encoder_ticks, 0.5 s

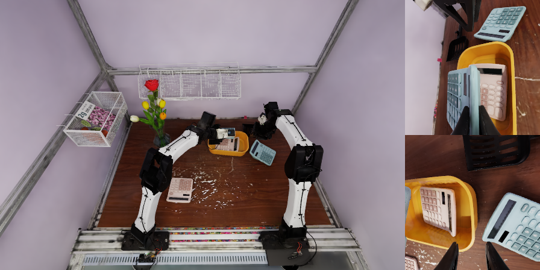R joints 1 125 116 -66 -15 17, 488 -241 135, 27 29 -92, -18 -92 -34, 34. L joints -33 123 106 -24 21 62, 465 -63 166, 38 -68 -62, -84 2 -54, 13. Camera -121 55 886, 64 0 -77, -1 -100 0
2063,3466,3373,1302,1877,2236,34,1674,3445,3249,1773,2287,2758,13

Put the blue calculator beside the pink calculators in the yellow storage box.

2063,3466,3373,1302,1877,2236,34,1672,3457,3109,1946,2266,2774,0
